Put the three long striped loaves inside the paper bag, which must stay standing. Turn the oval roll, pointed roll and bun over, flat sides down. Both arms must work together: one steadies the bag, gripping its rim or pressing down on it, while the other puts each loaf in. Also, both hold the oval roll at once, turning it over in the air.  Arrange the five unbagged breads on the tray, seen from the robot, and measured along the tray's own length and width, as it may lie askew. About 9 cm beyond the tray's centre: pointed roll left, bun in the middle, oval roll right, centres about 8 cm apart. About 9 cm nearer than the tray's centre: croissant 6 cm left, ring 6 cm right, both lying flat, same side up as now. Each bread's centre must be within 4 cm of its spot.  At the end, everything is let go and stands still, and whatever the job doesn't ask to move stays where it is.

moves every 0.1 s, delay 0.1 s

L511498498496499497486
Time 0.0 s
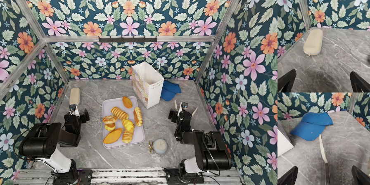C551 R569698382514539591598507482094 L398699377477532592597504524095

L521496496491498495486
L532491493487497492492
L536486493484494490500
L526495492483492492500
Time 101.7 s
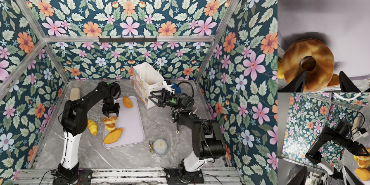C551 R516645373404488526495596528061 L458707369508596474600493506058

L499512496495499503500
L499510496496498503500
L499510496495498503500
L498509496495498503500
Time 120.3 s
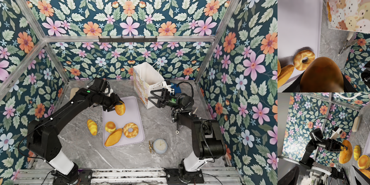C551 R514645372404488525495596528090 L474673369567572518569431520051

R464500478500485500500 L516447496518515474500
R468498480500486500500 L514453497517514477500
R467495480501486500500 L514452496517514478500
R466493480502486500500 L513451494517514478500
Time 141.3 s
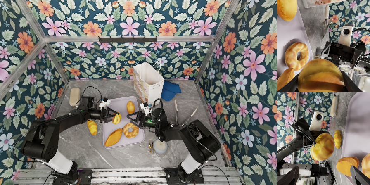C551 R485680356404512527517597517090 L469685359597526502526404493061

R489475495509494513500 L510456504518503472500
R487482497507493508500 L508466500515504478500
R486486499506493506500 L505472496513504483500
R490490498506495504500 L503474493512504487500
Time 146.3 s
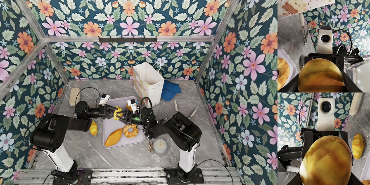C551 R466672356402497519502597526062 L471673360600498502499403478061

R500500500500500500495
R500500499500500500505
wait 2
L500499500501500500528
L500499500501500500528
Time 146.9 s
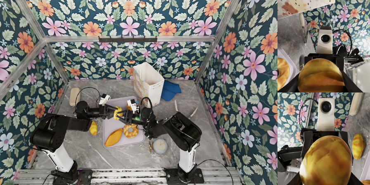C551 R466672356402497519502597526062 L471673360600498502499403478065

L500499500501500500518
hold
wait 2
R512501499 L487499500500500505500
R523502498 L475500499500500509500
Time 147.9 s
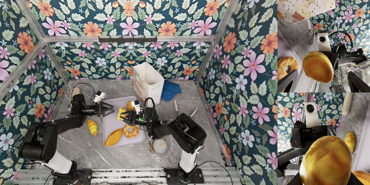C551 R472676357403505522509597522062 L464672363599509506510405472088

R494517523498506475500 L462523458497505533500
R495523525496507472500 L459520451499505537500
R497525523495508471500 L459517444501506540500
R497525520495507471500 L460516439501508541500
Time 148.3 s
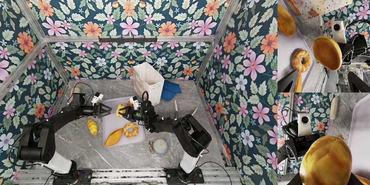C551 R470679365407525528531593519062 L458678362596528507529408473088

R498525518495507471500 L464516438500508541500
R499528519495507470500 L471517443499508537500
R500535520494508469500 L480518454498506532500
R501538519493508469500 L485518463498504530500
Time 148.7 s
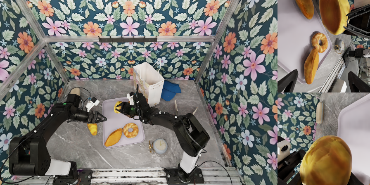C551 R467682373418546534553584514062 L449681349579561506559427465088

R502537518493508469500 L491518466498502528500
R503533517493508469500 L493518468498500528500
R504530517493508469500 L495518470498498528500
R505529516493508469500 L496518472498496528500
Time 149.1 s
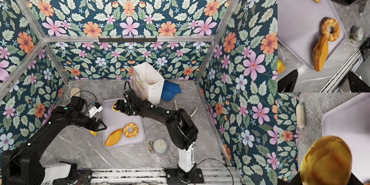C551 R464690380436567537574567505062 L449685340559581504574448457088

R507531515493508469500 L497518474499495528500
R509532514493508469500 L498518475499493528500
R511535513492508468500 L499517476500492528500
R512537512491507468500 L499517477501491529500
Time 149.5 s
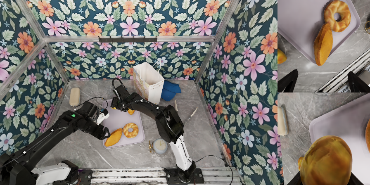C551 R461696388458582539588547496062 L453689332536593506582471451088

R514543508490506470500 L498516480502491528500
R518546502490505473500 L497514484502490526500
R521544496490504477500 L496509490503489522500
R520537493491503482500 L497504493504490519500
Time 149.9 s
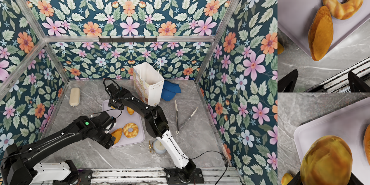C551 R460707394478590537596527490062 L457694324512599508586494449088

R517529492493502487500 L497502494504491516500
R513522492494502490500 L497502493503492515500
R510518494495501492500 L495501494502493514500
R508517495496501493500 L495500495502493512500
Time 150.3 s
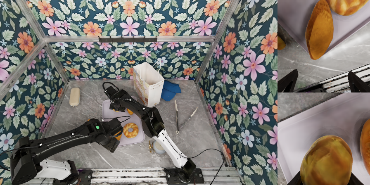C551 R462715394488594533598517488062 L460696321498599512586508450088

R509515494496501494500 L492498497501493509500
R509512493496501494500 L492499496501494510500
R508509494497501495500 L493499495501495510500
R508509494497501495500 L495500493501496512500
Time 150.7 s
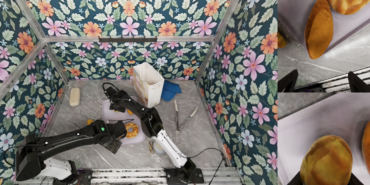C551 R462716394489594532598516487061 L461697320492599514587514452088

R508509494497501495500 L494500493501496511500
R508509494497501495500 L492498496501495509500
R507508495497501496500 L490497498500495507500
R505506496498501497500 L489497499500495506500
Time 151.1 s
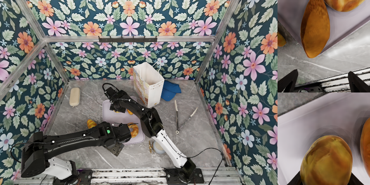C551 R464718393491595531598513487061 L463698319487598515585519451088

R503501498 L490497499500496506500
L489497499500496506500
L489497499500496506500
L491498498500497505500
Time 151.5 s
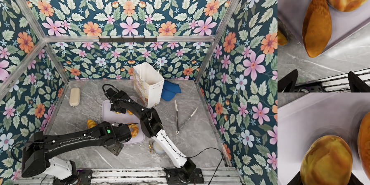C551 R465719393494595529598511486061 L462697319485598515586520453088

L493499498499498504500
L495499499
L498500499
hold
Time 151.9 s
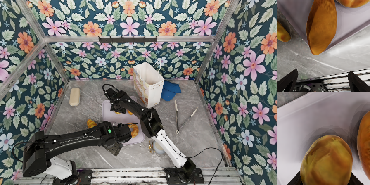C551 R465719392494595529598511486061 L460697318481597514586523455088

hold
hold
hold
R499499501500499501519
R499499501500499501519
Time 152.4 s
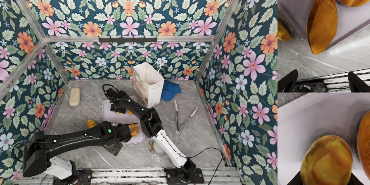C551 R465719392494595529598511486065 L460697318481597514586524455088

R499499501500500501513
hold
hold
hold
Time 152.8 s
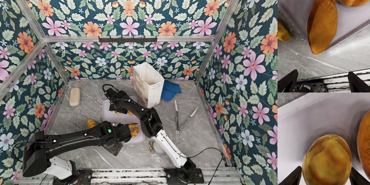C551 R465719392494595529598511486080 L460697318481597514586524455088

R500486496501500501500
R502472492501500502500
R507460487501499504500
R510447482502498506500
R509440482503498509500
R512443482503497514500
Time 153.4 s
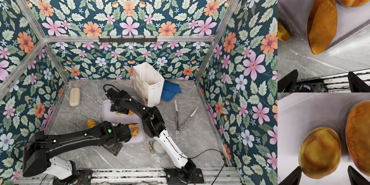C551 R468714388494596528599510486080 L460697318481597514586523455088

R518454480501496517500
R524465476499494518500
R525466480499494521500
R523465482500493522500
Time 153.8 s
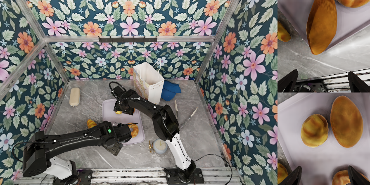C551 R476702380483595526597521488080 L460697318481597514586523455088

R521464480501492523500
R519464478501491523500
R520466476501490523500
R521466475500490522500
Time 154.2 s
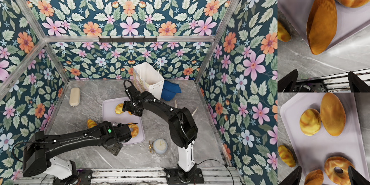C551 R486695374465591523592538490080 L460697318481597514586523455088

R522467474500490522500 L503502506500502501500
R523468472500489522500 L505504513500503502500
R523469470499489522500 L508506519500505502500
R513477477500490516500 L507502516501504501500
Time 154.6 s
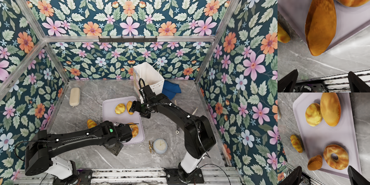C551 R496687367449583520584554492080 L461698320479597513585525453088

R512477476500490516500 L510503522502507501500
R516479472499489517500 L513504528502509503500
R524478466497489519500 L516507536502511504500
R527475467498490519500 L512515536502510504500
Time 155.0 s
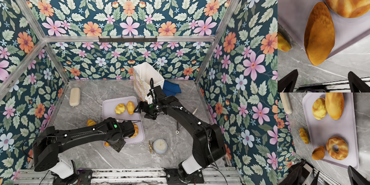C551 R503681362437575517576565495080 L464701326478597513581526448088

R520476467498489518500 L508518532502510503500
R511483470498489514500 L504515524502508502500
R503490476497491510500 L502515518503506501500
R498495481498493507500 L500514513503504500500
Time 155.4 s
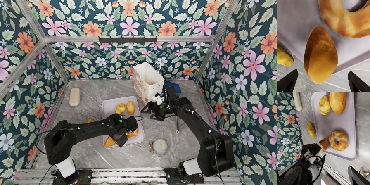C551 R510674358427567514567574498080 L466707334475596514576528442088

R497497484498495506500 L497515509502502500500
R498497487499496505500 L494515506
R498496488499496504500 L494514505
R498496489499496504500 L495512505
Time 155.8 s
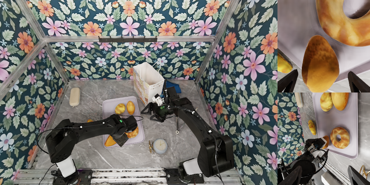C551 R510674356425565511566575499080 L466710336476596516575528440088

R499497491499497504500 L495512504
R500498494499498503500 L495512504
R500500497 L494512504
L494511504
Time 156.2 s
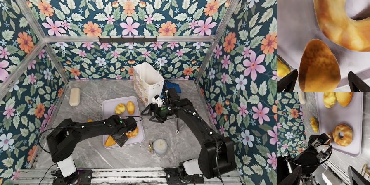C551 R509673353423563509563578500080 L466713337477596516575528440088

L494508503
L495505502
L495504501
L495503501
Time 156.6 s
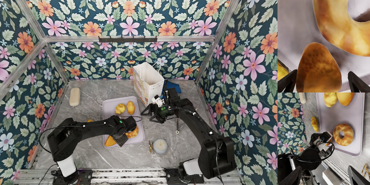C551 R509673353422562508562578500080 L466715338477596516575528440088

L494503500
L495502500
L497502501
hold
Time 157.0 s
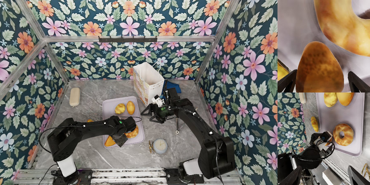C551 R509673353422562508562578500080 L465716338476596516575529440088

hold
hold
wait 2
R500500501500500499510 L500500499500500500495
R500500501500500499510 L500500499500500500495
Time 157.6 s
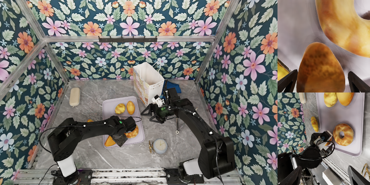C551 R509673353422562508562578500082 L464716338476596517575530441087

R500500501500500499506 L500500499500500500490
L500500500500500500490
L500499500500500500490
L500499500500500500490
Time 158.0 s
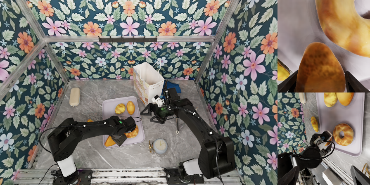C551 R509673353422562508562578500090 L464716338475596517575530441075

L500499500500500500490
L500500500500500500490
L500500499500500500490
L500500499500500500490
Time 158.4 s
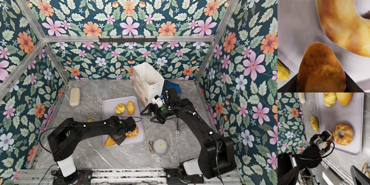C551 R509673353422563508563578500090 L464716338475595517575530441063

L500500500500500500490
L500500500500500500495
L500500500500500500495
L501486498500500500495
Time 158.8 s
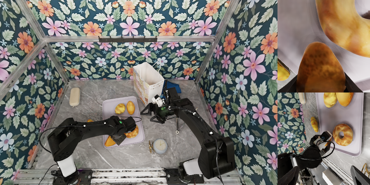C551 R509673353423563508563578500090 L464716338475595517575530441061

L502473497500500500505
L504458499499499495500
L508447502500498489500
L509453502500498488500
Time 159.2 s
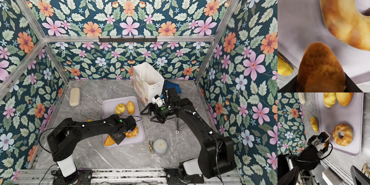C551 R509673353423563508563578500090 L464711338475595516575530440061

L509461502497498484500
L509471503495498480500
L510476505493497476500
L514474507494497472500
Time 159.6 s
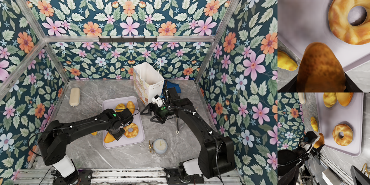C551 R509673353423563508563578500090 L465702339486598513580519443061

L518476507495498470500
L521479507495499469500
L521480507496500468500
L522479508496500467500
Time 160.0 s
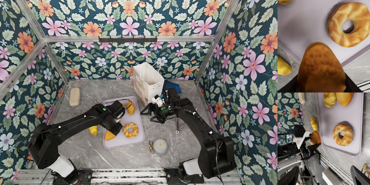C551 R509673353423563508563578500090 L465697342508599507585496448061

L523476509497500467500
L525473510498500466500
L526472511499501466500
L525471511499501465500
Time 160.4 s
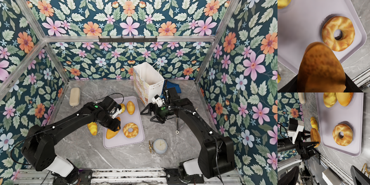C551 R509673353423563508563578500090 L467695345532595503585473454061

R495501500502500505500 L525469511499501465500
R490501501504500510500 L525467511500501465500
R483503501507500516500 L525465511500500465500
R476500499508500522500 L525463512501500464500
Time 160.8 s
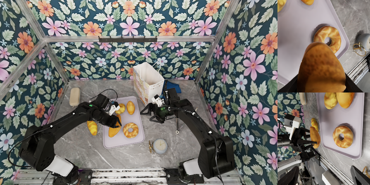C551 R509675354421561510561579501090 L469693348554584500577450460061

R471492500512499527500 L524461512501499464500
R468485503514499530500 L523460512501500463500
R468481505516498531500 L522457513502500463500
R468478506517498532500 L521456513502500463500
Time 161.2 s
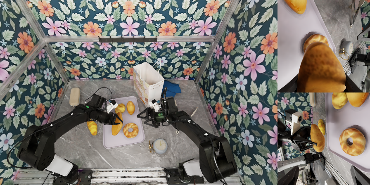C551 R502680353411544514545589504090 L472691351574568500564430468061

R469477506517498532500 L520455513502500464500
R470480505517498532500 L519454513503500464500
R474479501516499529500 L518453513503501464500
R478477499516499527500 L516454513504501464500
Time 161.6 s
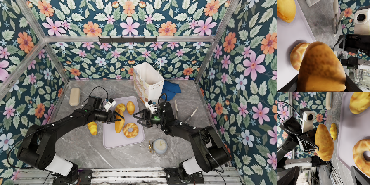C551 R494680355404521516524596512090 L475687355589546504545414476061

R486474497514500522500 L515454513504501465500
R494472497512501516500 L513455512504502466500
R492471499511502512500 L511454510506502469500
R484477500508502509500 L509453507508503473500
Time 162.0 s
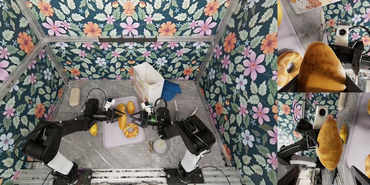C551 R489678355401504515507598520090 L478684359597521508523404485061

R478485501505502507500 L505457502510504479500
R478488504503502505500 L503461497512504486500
R483489507502504505500 L501467494512505490500
R488490507502504504500 L501474494511505494500
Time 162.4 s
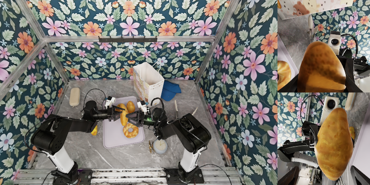C551 R482675354401499513503597524090 L480679362599506511507401485061

R491492506501504504500 L501479493509505495500
R492493504501503504500 L500482494508504496500
R492492504501503504500 L500484495508503497500
R491492503502503504500 L500487497507502498500
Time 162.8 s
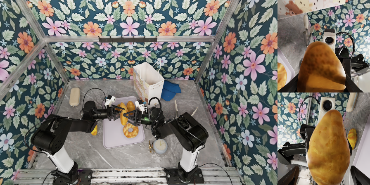C551 R478675355401498514502597524090 L480676361600502508504402482061

R491491503502503504500 L500490499506501498500
R493491503502503504500 L500492500504500499500
R496492503502503503500 L500494501503500499500
R499492503502503503500 L500496501
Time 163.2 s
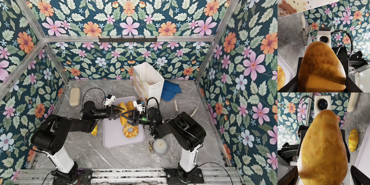C551 R476674355401498514501597524090 L480674360600500506502402478061

R500492503502502503500 L500496501
R500493502502502503500 L500497501
R500493502502502503500 L500498501
R500494501501502503500
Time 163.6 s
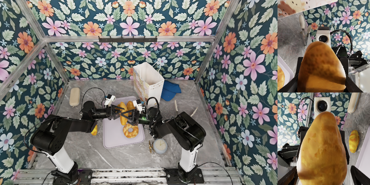C551 R475674356401497515501597525090 L480673360600500506501403477061

R500496500
R500498500
hold
hold
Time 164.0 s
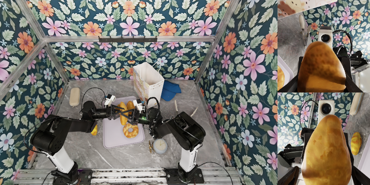C551 R475672356402494516499597526090 L480673360600500506501403477061

hold
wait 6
R500501499500500499495
R500501499500500499495
R500502499500500499490
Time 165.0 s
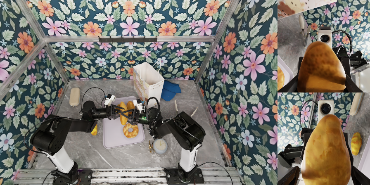C551 R475672356402494517498597526087 L480673360600500506501403476061

R500501499500500499490
R500501499500500499490
R500500500500500499490
R500499500500500500490
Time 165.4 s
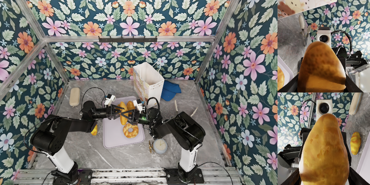C551 R475673356402495517499597525073 L480673360600500506501403476061

R500498500501500500490
R500498500501500500490
R500498500501500500490
R501498500500500500490
